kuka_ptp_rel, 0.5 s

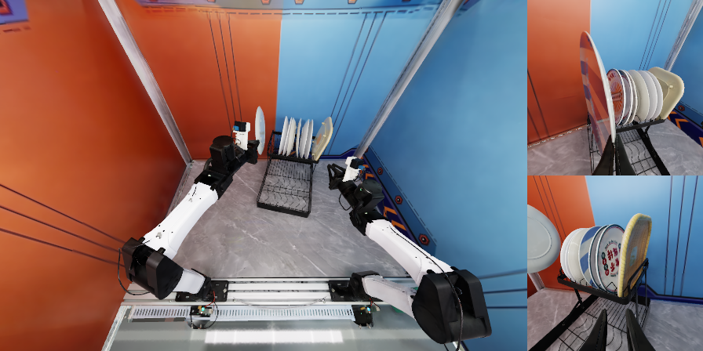R joints 6 70 40 33 -11 8, 403 -230 307, 96 29 5, 29 -95 -14, 20. L joints -23 87 84 -1 10 -9, 442 87 406, 84 -53 -9, -51 -84 16, 3. Camera -56 58 795, 65 0 -76, 0 -100 0

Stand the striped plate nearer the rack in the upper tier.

R: GRIP(19.2)
L: PTP_REL {A1 0.58, A2 14.58, A3 15.28, A4 -0.37, A5 3.82, A6 -1.29}
L: GRIP(0.0)
